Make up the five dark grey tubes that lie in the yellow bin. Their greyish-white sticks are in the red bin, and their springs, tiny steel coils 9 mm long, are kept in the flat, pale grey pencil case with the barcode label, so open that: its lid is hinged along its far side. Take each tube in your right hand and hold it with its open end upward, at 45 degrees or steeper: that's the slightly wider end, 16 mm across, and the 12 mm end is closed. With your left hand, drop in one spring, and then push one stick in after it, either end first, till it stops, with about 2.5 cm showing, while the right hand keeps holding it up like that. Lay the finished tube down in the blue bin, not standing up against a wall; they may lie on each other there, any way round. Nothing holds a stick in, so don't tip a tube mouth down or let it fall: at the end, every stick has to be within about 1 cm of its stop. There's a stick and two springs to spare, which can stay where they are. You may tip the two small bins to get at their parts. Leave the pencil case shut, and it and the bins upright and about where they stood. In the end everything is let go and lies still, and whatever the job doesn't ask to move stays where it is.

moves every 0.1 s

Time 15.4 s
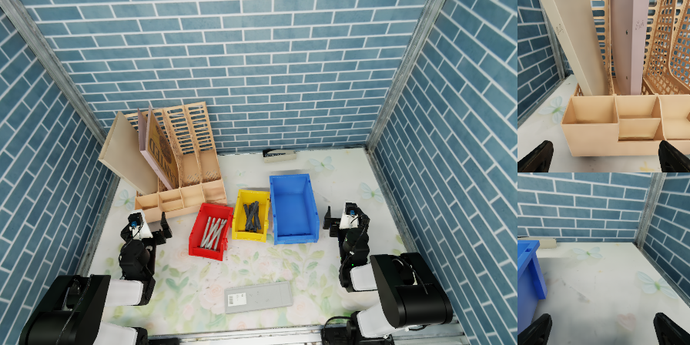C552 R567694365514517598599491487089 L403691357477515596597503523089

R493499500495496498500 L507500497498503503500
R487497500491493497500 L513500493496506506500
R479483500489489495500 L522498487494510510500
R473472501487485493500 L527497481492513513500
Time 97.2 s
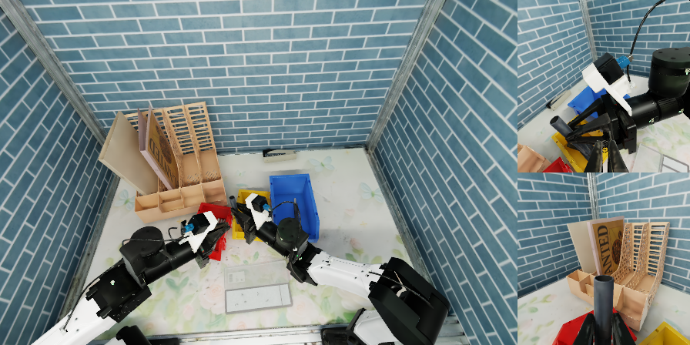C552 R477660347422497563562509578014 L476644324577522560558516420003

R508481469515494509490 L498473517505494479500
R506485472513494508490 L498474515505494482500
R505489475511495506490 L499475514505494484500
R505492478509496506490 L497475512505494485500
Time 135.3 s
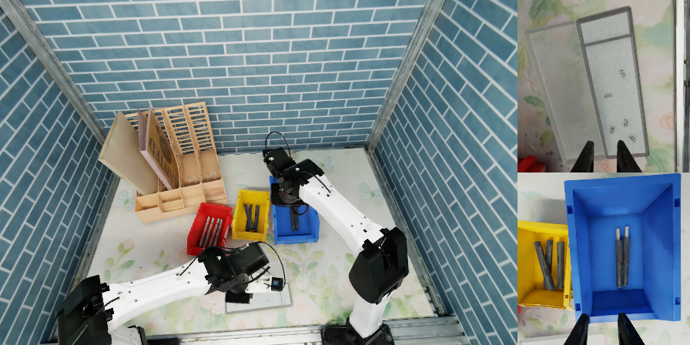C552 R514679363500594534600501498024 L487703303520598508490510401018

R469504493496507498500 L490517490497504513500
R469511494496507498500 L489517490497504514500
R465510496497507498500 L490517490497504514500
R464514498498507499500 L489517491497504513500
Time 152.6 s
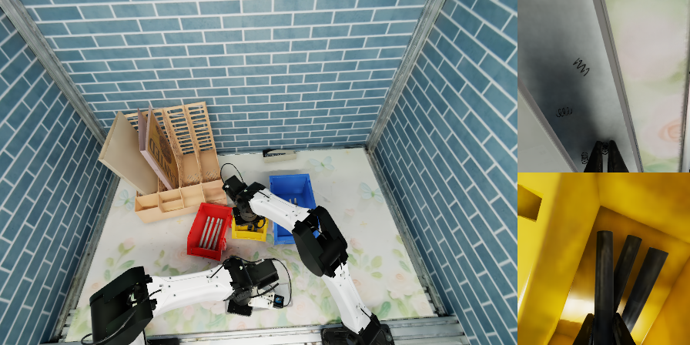C552 R484716366495597524597499525014 L483718297500600502482502402003

R503472500502500502490 L502476501501501497500
R505458495499502503490 L504462505501500493500
R506450490496504503490 L505450508501499489500
R504444486492509507490 L503442514501497481500
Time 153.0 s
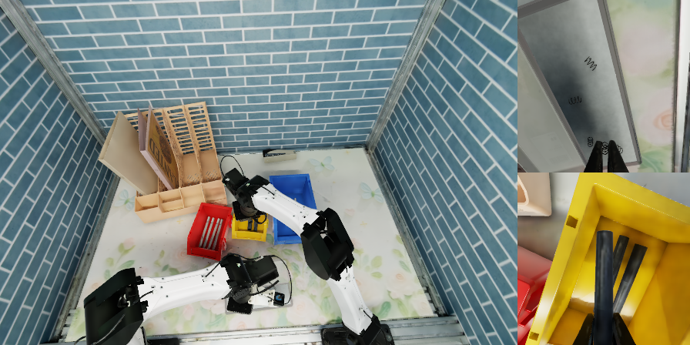C552 R484704365492596525597502524014 L483712298504600503483503402003

R504442480488513511490 L499442518501496477500
R504446475484516514490 L497442521502495474500
R503451472482517515490 L496445520503496473500
R501462470480518515490 L497447518503496473500
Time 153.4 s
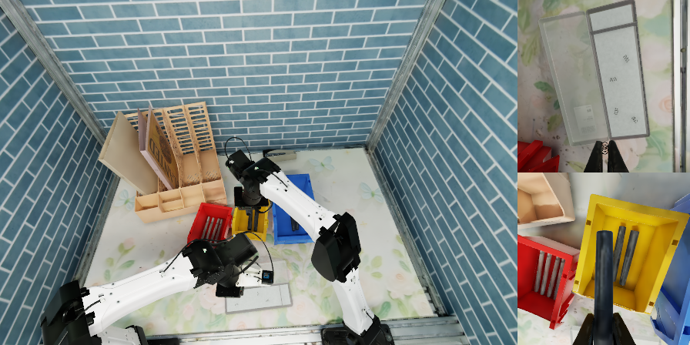C552 R485685362482597519598517509014 L481695306526596508493510401003

R500472468479518515490 L499446520505495472500
R499483466477517514490 L502446519506494471500
R499488466476517514490 L502446517506494471500
R498493475481512510490 L504459510505496478500
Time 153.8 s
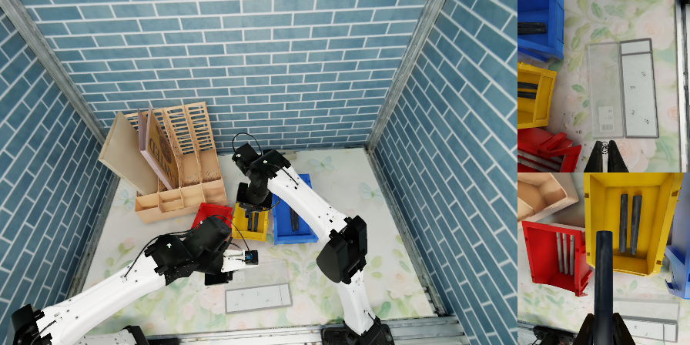C552 R485678354472596506595529489014 L478682312546587517506516401003

R497495475481512510490 L504458510505495477500
R496496475479513511490 L503456510505493476500
R495494473477515513490 L500449513507491472500
R494491474477516514490 L501442514509490470500
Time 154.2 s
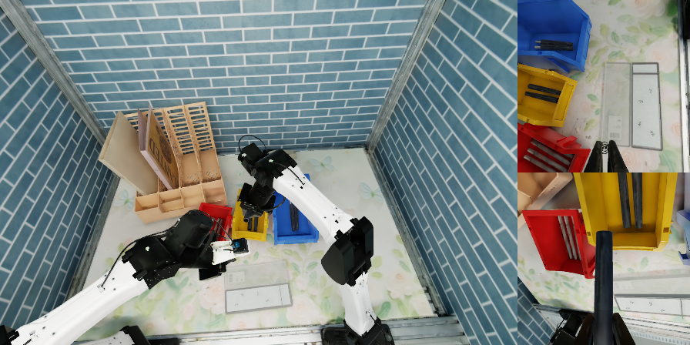C552 R485675349463593495590534472014 L477673316559577525518518403003

R492490475477516514490 L501440513509490469500
R490490476477515514490 L501441513509490469500
R490490477476515515490 L499443513509489469500
R491490478475515514490 L498443513510489469500
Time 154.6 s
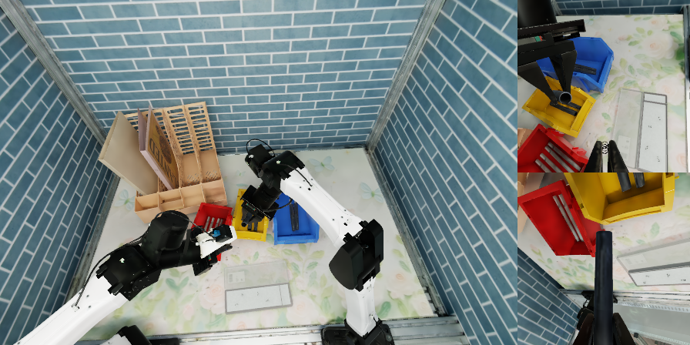C552 R485672343453587485581536454014 L476662319570561537533518407003

R491488480475515514490 L497443514511489469500
R491485482475514514490 L496442516512489468500
R491484483475514514490 L496444517512489468500
R492483483474514514490 L495445517513488468500
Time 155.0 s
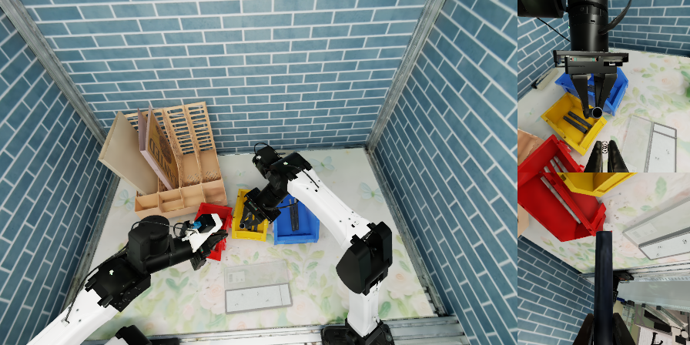C552 R484668337440576475567531433014 L474652324577539551550513415003

R492483485473513514490 L498448517513488468500
R492482487472513513490 L499450518514487468500
R493483491474511512490 L500458518512488472500
R494486492477509510490 L501464515511490477500
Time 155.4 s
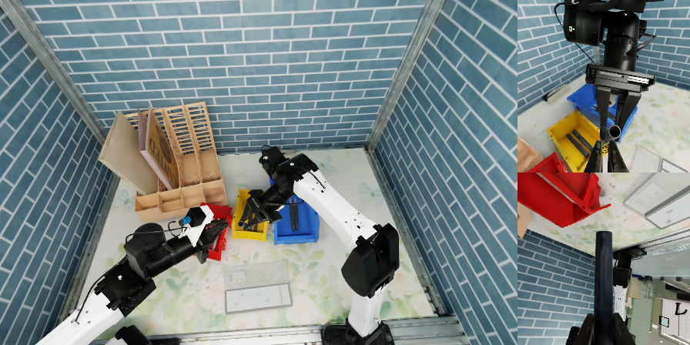C552 R483664335430564468555521419014 L475649330576520561562505422003

R495488493480507509490 L502468512510493481500
R495489494483506508490 L500472509509494484500
R496491495487504507490 L498474505509495487500
R497491496486505507490 L498475502509496489500
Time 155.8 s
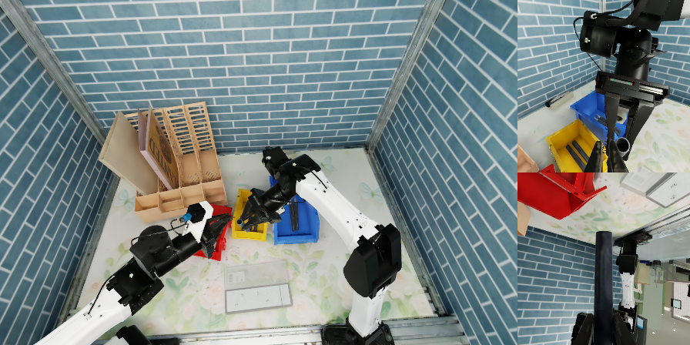C552 R482662334426558466550514414014 L476648333575512566566501425003

R498490496484506507490 L498476501509497490500
R498490496483506507490 L498478501509497491500
R498491496485504507490 L497479500508498492500
R497492496487503506490 L496479499507499493500
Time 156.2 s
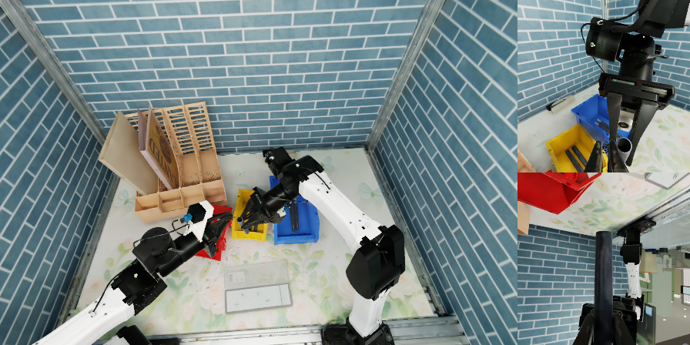C552 R483660334422552465544507411014 L477648334574509567567500426003

R498494497490502505490 L496478498507499494500
R498495497492501504490 L496479498507499494500
R498496497494500504490 L496480497507499495500
R499497497494500504490 L496482497506499495500
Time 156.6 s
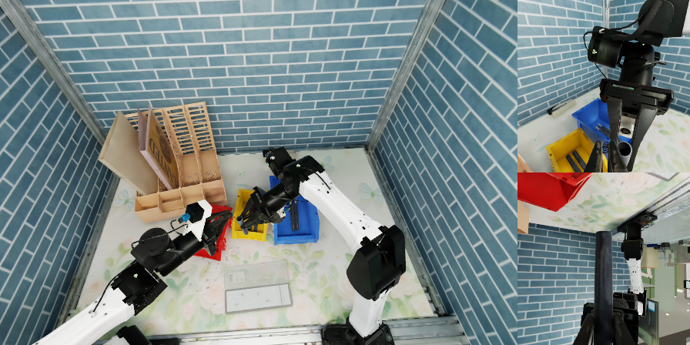C552 R482659333420549465543504410014 L477645334573504568568500427003

R499498498494500504490 L496486497505500496500
R499498497494500503490 L498491498503500498500
R499499498495500503490 L499497499
R499500498497499502490
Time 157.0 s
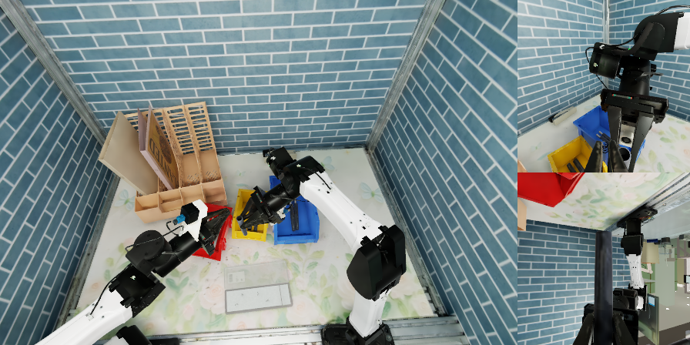C552 R482658333419546463542502409014 L476642334573500568568501427003

hold
hold
R500502501
R500502501
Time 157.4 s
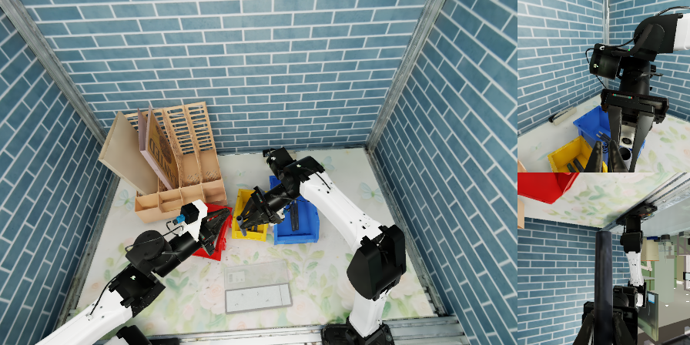C552 R482658333419544462543501410014 L476642333573500568568501427003

R500503501
R499503501
R499503501
R499502501
R500502501
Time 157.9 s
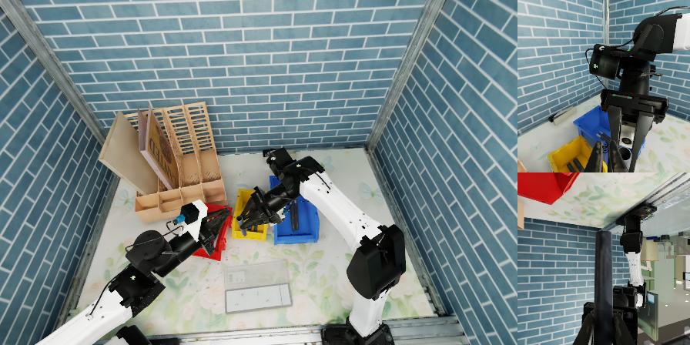C552 R482658333419544462543501410014 L476642333573500568568501427003

hold
hold
hold
hold
hold
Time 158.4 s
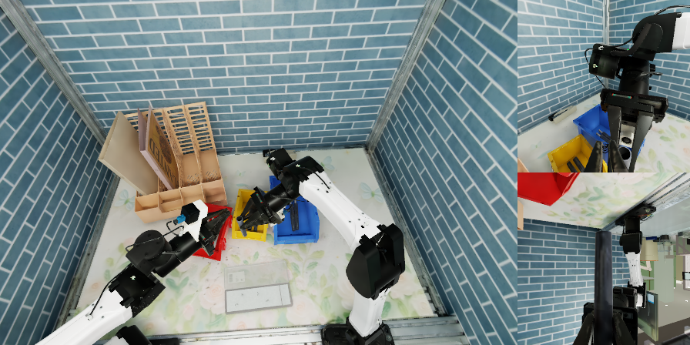C552 R482658333419544462543501410014 L476642333573500568568501427003

hold
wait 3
L503499500501499499500
L506500500
L513502499
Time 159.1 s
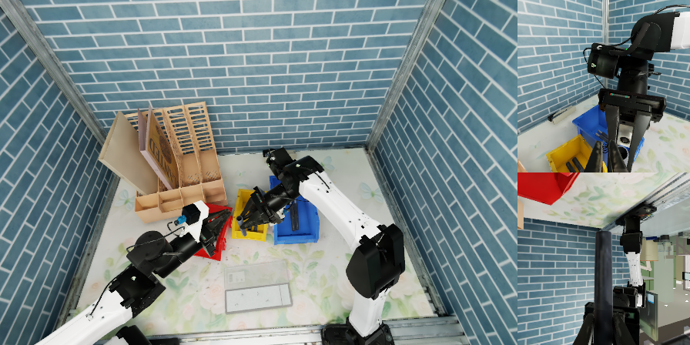C552 R482658333419544462543501410014 L477642333573500568568501427003

L519504498
L516507499
L510507501
L503505503501498498500
